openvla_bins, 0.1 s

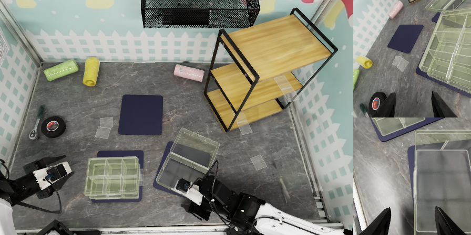R 39 270 789, -62 15 77, 39 -79 46, 60. L -332 146 696, 51 -29 81, 42 91 6, 50. Camera 863, 4 -47 -88

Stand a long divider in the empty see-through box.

132 121 119 128 129 130 166 128 128 128 128 128 128 136
